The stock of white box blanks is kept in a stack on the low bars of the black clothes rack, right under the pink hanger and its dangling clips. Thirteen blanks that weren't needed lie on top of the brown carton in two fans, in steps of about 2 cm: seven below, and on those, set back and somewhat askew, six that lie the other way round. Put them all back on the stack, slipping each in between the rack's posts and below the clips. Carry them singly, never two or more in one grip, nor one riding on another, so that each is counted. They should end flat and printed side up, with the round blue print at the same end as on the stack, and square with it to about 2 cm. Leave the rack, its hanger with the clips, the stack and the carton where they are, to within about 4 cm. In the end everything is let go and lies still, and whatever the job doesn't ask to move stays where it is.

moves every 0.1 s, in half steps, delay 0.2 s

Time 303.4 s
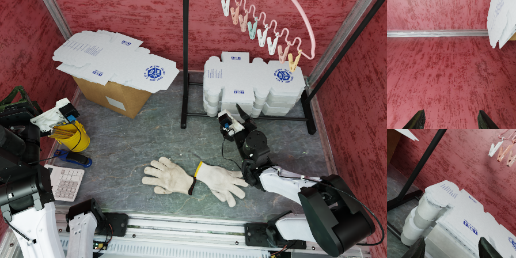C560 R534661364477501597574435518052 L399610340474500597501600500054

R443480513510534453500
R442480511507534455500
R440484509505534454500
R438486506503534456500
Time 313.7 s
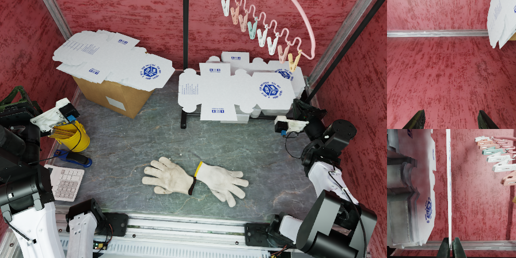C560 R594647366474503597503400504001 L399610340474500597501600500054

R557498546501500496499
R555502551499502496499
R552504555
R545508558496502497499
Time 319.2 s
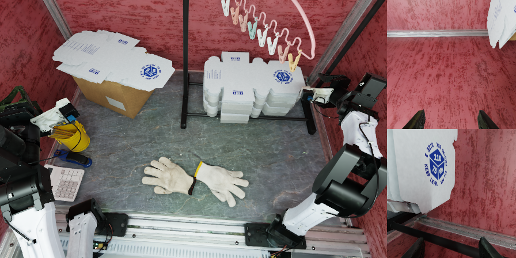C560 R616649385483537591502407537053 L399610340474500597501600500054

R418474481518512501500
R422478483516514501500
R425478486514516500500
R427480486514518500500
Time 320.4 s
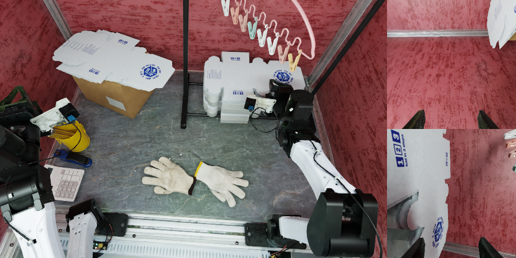C560 R569649378490524597504403524053 L399610340474500597501600500054

R440482484516520503500
R440484484516520503500
R441488487514520502500
R441498489512520502500
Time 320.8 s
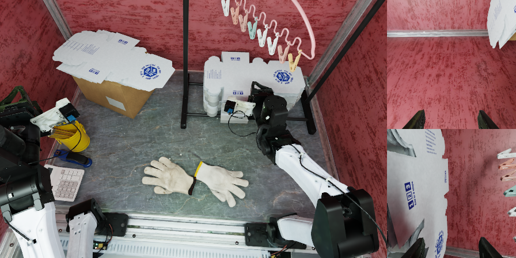C560 R554648376493519598505402519053 L399610340474500597501600500054

R441506489510520502500
R439504490510520502500
R439496490512520504500
R436488492514520504500
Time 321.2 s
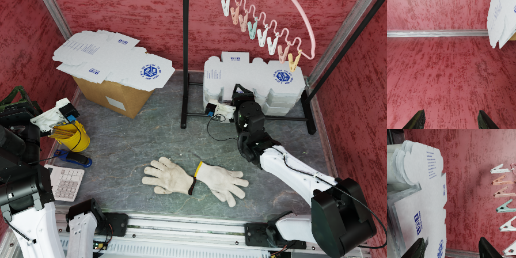C560 R540650374497516599504401516053 L399610340474500597501600500054

R436478494515520506500
R434476495515520506500
R434480495513520506500
R434484493514518504500
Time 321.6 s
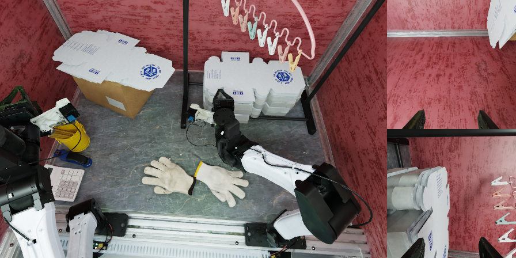C560 R525652372501514599503401514053 L399610340474500597501600500054

R435488492512518504500
R433490491512518504500
R430490493512518504500
R430492493512518504500
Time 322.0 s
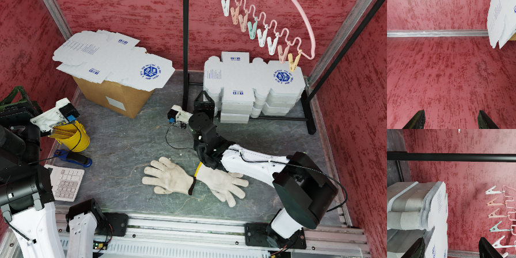C560 R511653370505510599503401510053 L399610340474500597501600500054

R431494491510518502500
R431496491508518501500
R429496491508518499500
R428498493509516497500
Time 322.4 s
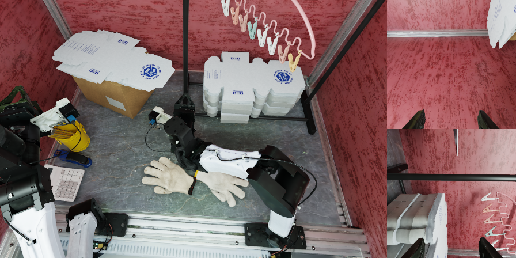C560 R497654369510506599504400506053 L399610340474500597501600500054

R428504493507516495500
R436506498505514495500
R441504501505512497500
R459502514503508496500
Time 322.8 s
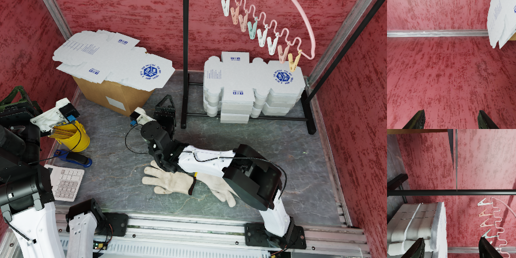C560 R482655368514502599504400502053 L399610340474500597501600500054

R470502522503504496500
R489504541501504494500
R502504553499502494500
R507504548
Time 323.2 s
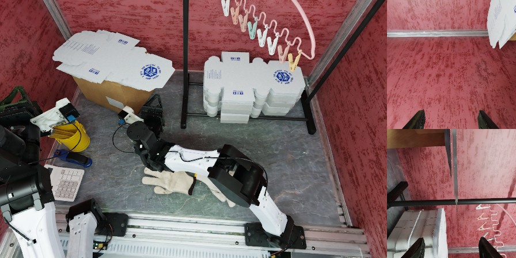C560 R475655370516500599504400499053 L399610340474500597501600500054

R512502549
R507502544499500494500
R502506539497498493500
R502506537497498493500
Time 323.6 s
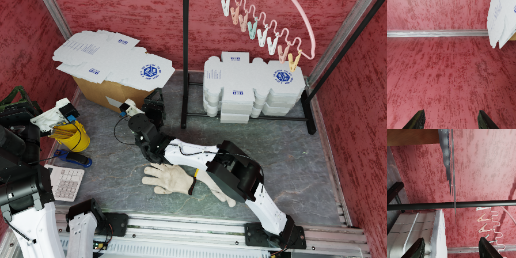C560 R477653376518499598505400498053 L399610340474500597501600500054

R505506533497500493500
R503504529497500493500
R500508522497498493500
R499500516497498493500
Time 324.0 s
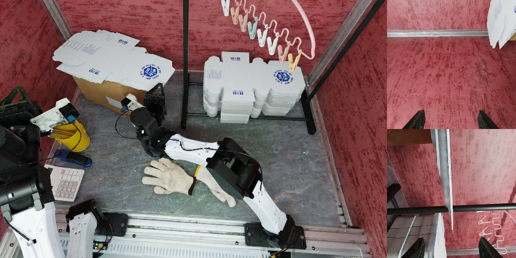C560 R478652381519499598506400498053 L399610340474500597501600500054

R500490512497498493500
R500490510
R500494510
R503498509
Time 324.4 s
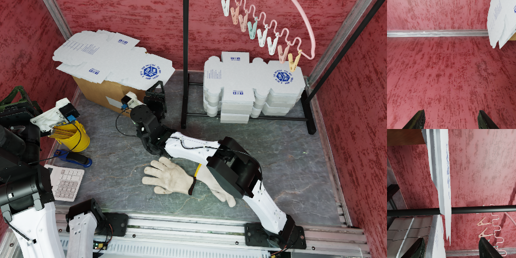C560 R478652382518500598505400499053 L399610340474500597501600500054

R503498509
R503496509
R503496509
R503496509
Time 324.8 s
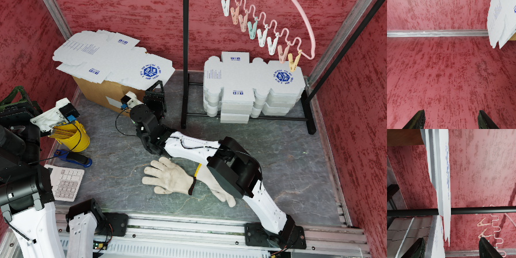C560 R478652382518500598504400499053 L399610340474500597501600500054

R503498505
hold
hold
hold
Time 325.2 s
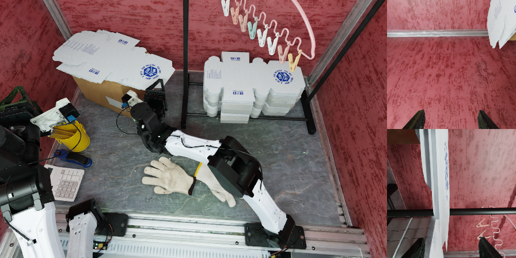C560 R478651383518500598503400500053 L399610340474500597501600500054

hold
R498500500500500502460
R496500499500500502460
R498500500500500502464
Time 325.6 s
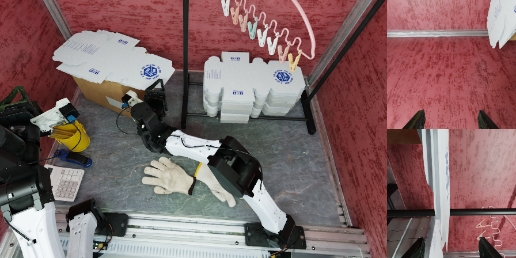C560 R478651383518500598502400500036 L399610340474500597501600500054

R498498500502500502485
hold
hold
hold
